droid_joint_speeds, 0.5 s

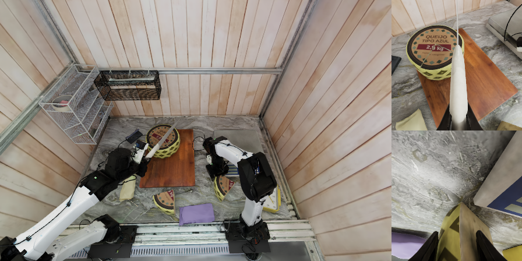R joints 25 104 71 -70 -2 5, 241 -188 58, -22 -6 -97, 34 -94 -2, 44. L joints -31 54 46 -27 -3 -1, 272 150 215, 71 -39 -58, -48 -88 0, 15. Camera -114 -66 890, 63 -2 -77, -2 -100 0

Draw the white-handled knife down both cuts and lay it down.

[-0.30, -0.15, -0.18, 0.05, -0.08, 0.33, 0.54, 0.00, 0.00, 0.00, 0.00, 0.00, 0.00, 1.00]
